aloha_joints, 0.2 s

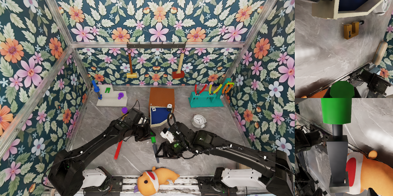R joints 58 71 53 -37 -29 57, 99 2 173, -14 69 -71, 12 -70 -70, 51. L joints -36 74 53 -33 31 -57, 212 44 159, 9 -70 -71, 14 -70 70, 22. Camera -119 66 889, 64 1 -77, 0 -100 -1
[-0.632, 1.293, 0.921, -0.571, 0.540, -0.998, 0.23, 1.016, 1.233, 0.932, -0.638, -0.509, 1.002, 0.55]

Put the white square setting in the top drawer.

[-0.632, 1.293, 0.921, -0.571, 0.540, -0.998, 0.00, 1.041, 1.275, 0.923, -0.559, -0.486, 1.040, 0.56]
